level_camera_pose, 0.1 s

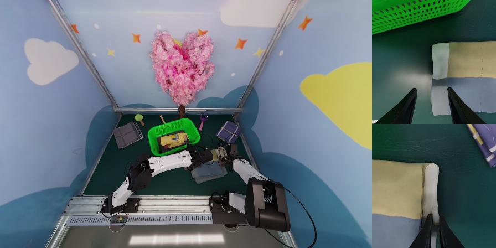R 273 775 318, 1 91 41, 97 -12 23, 10. L 41 739 276, -6 95 30, 98 1 18, 59. Camera 805, 1 76 65, 100 -1 0
R568694330501591541597488523010 L510685319494595530598501518059

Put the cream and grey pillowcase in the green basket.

R567694327503592539598489517000 L509686319492595530598502517060
